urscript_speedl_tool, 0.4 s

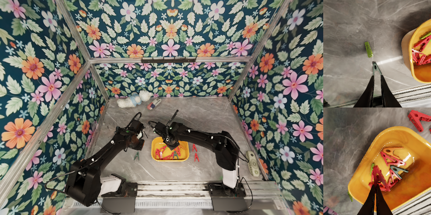R 46 802 356, 2 98 22, 55 17 -82, 4. L -162 801 337, 5 98 18, 96 0 -30, 13. Camera 904, -1 77 63, 100 1 0

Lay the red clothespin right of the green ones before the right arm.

speedl(in_tool([0.000, 0.000, -0.001, 0.01, 0.00, 0.00]), a=5) # right
rq_move(255) # right
speedl(in_tool([0.000, 0.000, 0.000, 0.00, 0.00, 0.00]), a=5) # left
rq_move(220) # left
